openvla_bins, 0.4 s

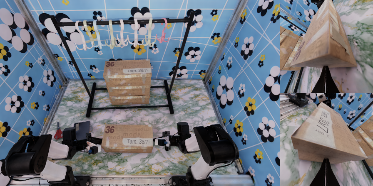R 82 272 855, -91 8 41, 1 -98 21, 0. L -214 275 856, 86 -5 51, 2 100 7, 0. Camera 879, -1 -64 -77

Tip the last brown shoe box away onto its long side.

124 123 115 129 116 124 0 132 124 114 128 151 131 0
